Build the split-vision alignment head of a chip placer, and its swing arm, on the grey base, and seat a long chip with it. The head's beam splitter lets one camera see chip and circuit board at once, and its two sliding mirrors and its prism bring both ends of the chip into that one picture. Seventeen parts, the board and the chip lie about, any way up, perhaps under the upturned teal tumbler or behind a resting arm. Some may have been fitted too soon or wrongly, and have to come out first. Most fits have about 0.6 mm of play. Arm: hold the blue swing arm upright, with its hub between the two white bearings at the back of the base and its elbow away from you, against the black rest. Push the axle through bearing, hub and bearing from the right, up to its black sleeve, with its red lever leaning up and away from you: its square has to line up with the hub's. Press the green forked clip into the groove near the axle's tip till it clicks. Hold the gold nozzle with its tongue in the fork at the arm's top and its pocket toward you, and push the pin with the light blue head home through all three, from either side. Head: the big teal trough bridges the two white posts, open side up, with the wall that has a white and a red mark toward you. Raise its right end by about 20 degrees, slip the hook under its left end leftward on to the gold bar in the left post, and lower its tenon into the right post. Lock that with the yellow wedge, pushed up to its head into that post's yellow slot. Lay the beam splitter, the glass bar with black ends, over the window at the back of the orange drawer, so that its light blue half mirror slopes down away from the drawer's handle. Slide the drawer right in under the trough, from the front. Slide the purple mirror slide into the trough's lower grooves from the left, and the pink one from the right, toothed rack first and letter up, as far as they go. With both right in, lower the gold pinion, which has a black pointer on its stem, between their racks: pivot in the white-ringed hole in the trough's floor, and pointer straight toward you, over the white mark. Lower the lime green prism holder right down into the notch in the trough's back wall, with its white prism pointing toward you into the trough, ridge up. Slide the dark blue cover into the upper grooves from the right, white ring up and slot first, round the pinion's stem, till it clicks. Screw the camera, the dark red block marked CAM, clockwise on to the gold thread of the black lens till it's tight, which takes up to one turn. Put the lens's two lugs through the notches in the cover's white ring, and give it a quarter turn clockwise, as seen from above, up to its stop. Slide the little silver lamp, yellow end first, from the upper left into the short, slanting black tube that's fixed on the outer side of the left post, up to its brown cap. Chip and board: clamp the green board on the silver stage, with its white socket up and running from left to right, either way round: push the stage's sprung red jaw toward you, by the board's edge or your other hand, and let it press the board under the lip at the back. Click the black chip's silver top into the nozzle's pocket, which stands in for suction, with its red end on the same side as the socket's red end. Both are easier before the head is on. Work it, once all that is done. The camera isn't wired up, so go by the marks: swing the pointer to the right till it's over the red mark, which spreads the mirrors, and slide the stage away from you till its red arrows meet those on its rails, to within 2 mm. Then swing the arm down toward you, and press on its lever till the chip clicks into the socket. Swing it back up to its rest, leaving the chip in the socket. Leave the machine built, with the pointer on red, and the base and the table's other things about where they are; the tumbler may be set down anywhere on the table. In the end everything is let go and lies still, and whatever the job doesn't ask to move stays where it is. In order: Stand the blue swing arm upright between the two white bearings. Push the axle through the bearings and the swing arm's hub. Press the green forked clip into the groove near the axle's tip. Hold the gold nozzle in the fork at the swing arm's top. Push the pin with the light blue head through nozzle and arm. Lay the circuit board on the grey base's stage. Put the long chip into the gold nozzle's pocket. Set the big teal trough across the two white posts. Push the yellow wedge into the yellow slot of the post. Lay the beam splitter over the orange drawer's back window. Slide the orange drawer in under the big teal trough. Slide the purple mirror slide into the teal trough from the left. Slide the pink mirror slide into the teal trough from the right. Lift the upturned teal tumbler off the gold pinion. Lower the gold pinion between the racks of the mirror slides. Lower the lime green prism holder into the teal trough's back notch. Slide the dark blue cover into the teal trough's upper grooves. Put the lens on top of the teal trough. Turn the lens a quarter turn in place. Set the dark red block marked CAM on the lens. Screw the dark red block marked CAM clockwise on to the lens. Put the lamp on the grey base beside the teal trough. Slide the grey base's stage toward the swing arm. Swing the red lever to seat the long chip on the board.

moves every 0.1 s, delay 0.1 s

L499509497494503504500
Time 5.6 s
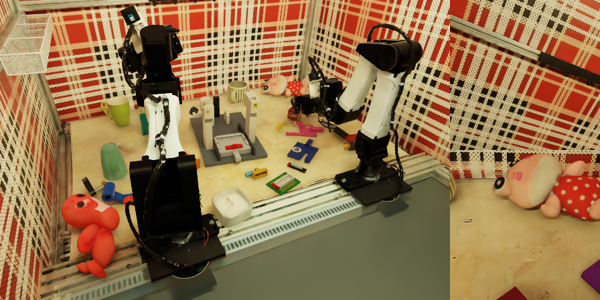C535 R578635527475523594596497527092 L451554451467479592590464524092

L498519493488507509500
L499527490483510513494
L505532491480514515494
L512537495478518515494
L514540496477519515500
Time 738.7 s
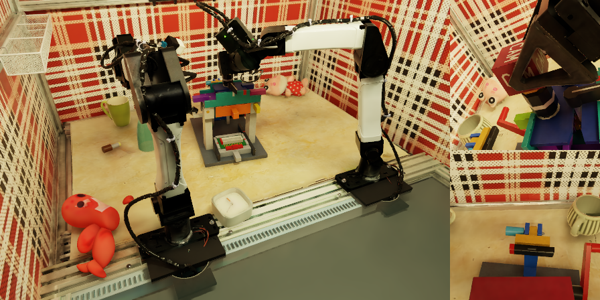C535 R503586490471538588595498532044 L477584473585509552543545422050

R501503500
R500503500
R500504500
R499503500
R500503500
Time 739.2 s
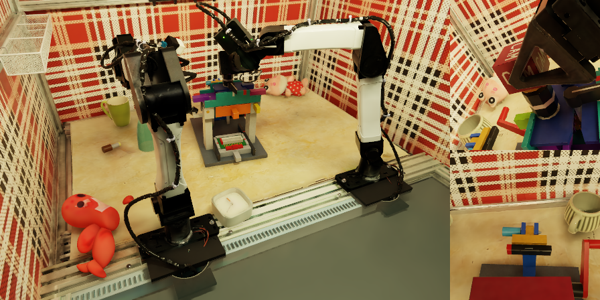C535 R503586490473538588596501529044 L477584473585509552543545422050

R500503500
R500503500
R500503500
R500503500
R500503500
R500503500500500499540
R500502500500500499540
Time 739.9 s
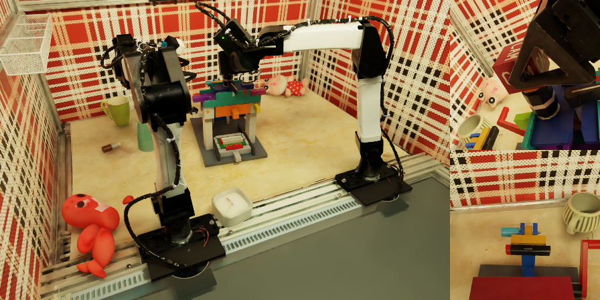C535 R503587490473538589596500529046 L477584473585509552543545422050

R499502500500500499540
R499490501501500505512
R499481501502501508507
R499480501502501509500
R500481501501501508500
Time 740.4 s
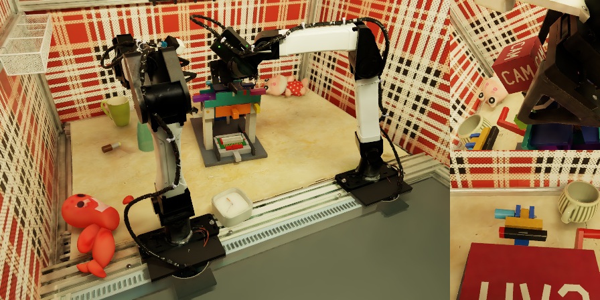C535 R503592490476542588595493530091 L477584473585509552543545422050

R501482501501501507500
R502484501501501505500
R502484502501498505500
R502486503501495504500
R502491501500489502500
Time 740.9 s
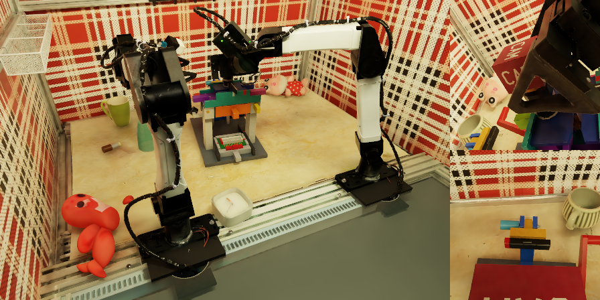C535 R503587490473539588595499530091 L477584473585509552543545422050

R500500499500484499500
R497505499500479497500
R493507499500475497500
R491506497501473497500
R490504496501471498500
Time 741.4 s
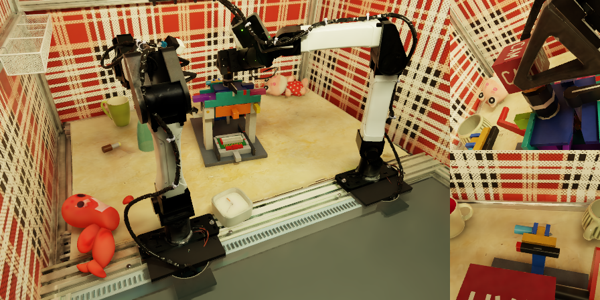C535 R506585490456538581588501547091 L477584473585509552543545422050

R489503495501470498500
R489503494501469498500
R489505493501469498500
R489507491501468497500
R489508491501468497500
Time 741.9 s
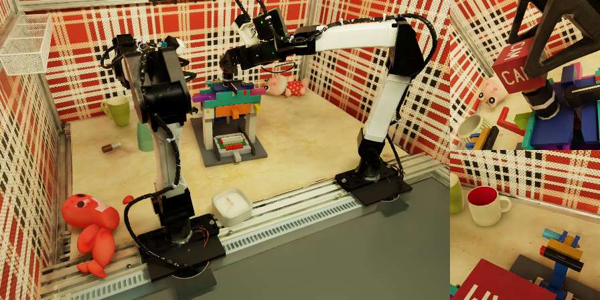C535 R507584491432538563568501573091 L477584473585509552543545422050

R490507490501467498500
R490508489501467498500
R491508488501467499500
R491508487501467499500
R491508487501466499500
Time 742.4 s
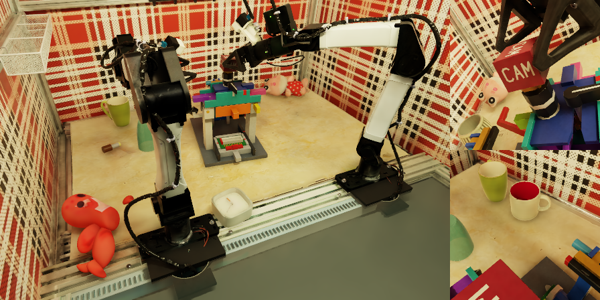C535 R506584492418539541545500589091 L477584473585509552543545422050

R490509487501466498500
R489510487500466498500
R488512487500466497500
R490515486499466497500
R492516486498467497500
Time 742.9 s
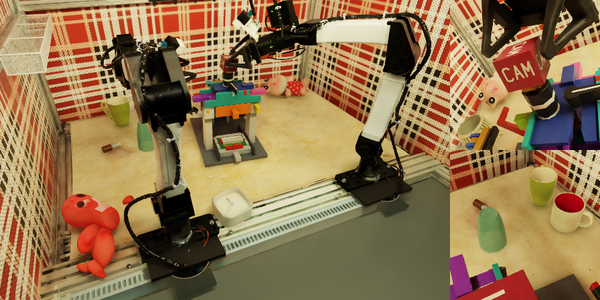C535 R504582492408537514513497599091 L477584473585509552543545422050

R494516486498467497500
R496516486497470496500
R497516487497473496500
R499517487496479496500
R501518488495483497500
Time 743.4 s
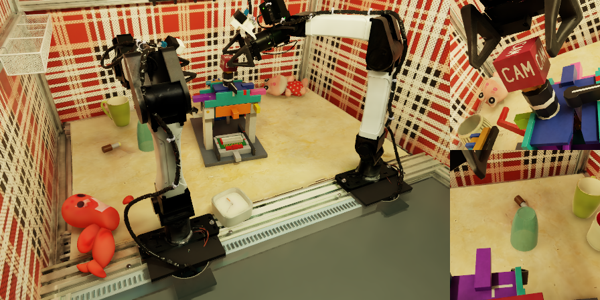C535 R502582490408538487483494598091 L477584473585509552543545422050

R502518490494488497500
R501516494494491497500
R500514496495494497500
R499513498495495497500
R499513498495496497500
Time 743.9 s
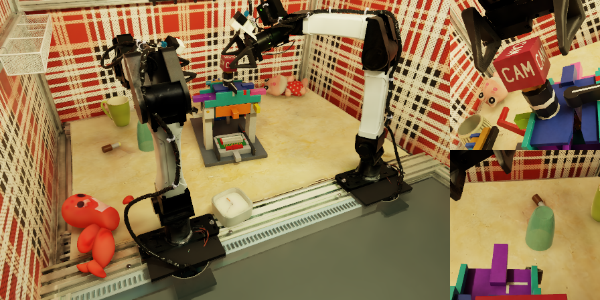C535 R502583488410539478474495596091 L477584473585509552543545422050

R499512499495497498500
R500508499497498499500
R500503499
R500502499
R500503500
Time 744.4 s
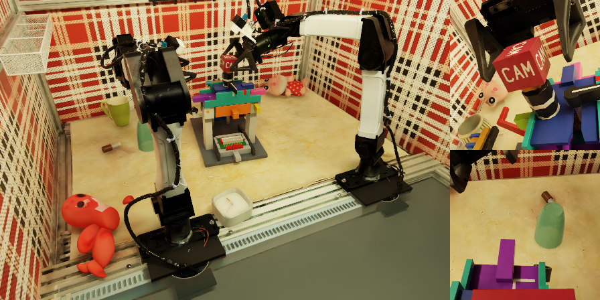C535 R502586488412539474471498596091 L477584473585509552543545422050

R500503500
R500503500
R500503500
R500502500
hold
hold
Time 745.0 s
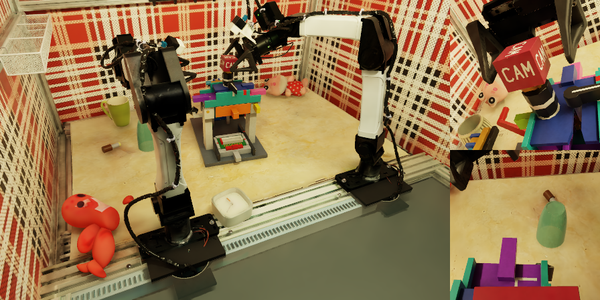C535 R502586488412539474471499596091 L477584473585509552543545422050

hold
R499499501500500500460
R499499501500500500460
R499499501500500500460
R499499501500500500460
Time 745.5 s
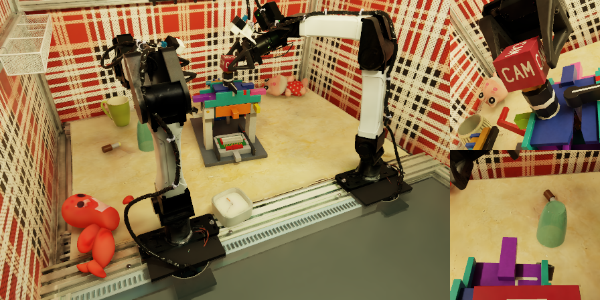C535 R502586488412539474471499596048 L477584473585509552543545422050

R499499501500500500460
R500499501500500500460
R499499501500500500460
hold
hold
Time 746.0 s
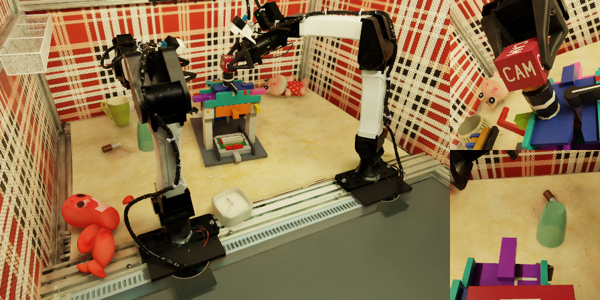C535 R502586488412539474471499596044 L477584473585509552543545422050

hold
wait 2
R500500498501500497490
R499501497502499493490
R498502497503499490490
R499503497504500489490
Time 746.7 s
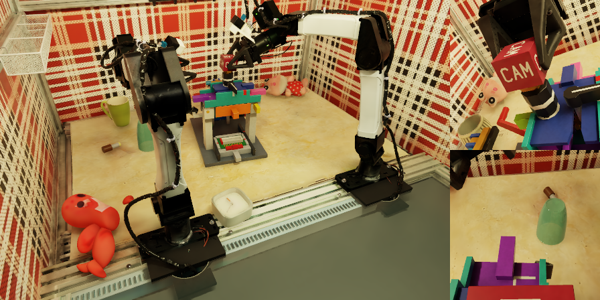C535 R502586488413542473471501596044 L477584473585509552543545422050

R500506498504503491490
R501507499503505494490
R502506500502511496490
R502505500501516497490
R502505500501521497490
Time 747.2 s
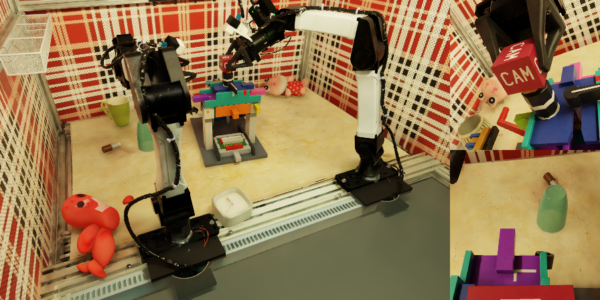C535 R501587488416549477474501597044 L477584473585509552543545422050

R501505502500523497490
R501506503499524498490
R501506503498525498490
R502506504498525498490
R502506504498525498490
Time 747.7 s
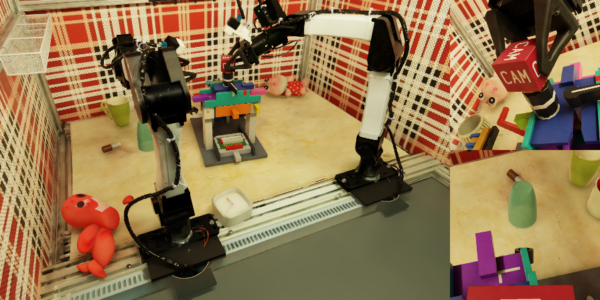C535 R501587488413550499498499600044 L477584473585509552543545422050

R503506503498525498490
R503506503498526499490
R504507503498526499490
R504507503498525499490
R504506504498525500490
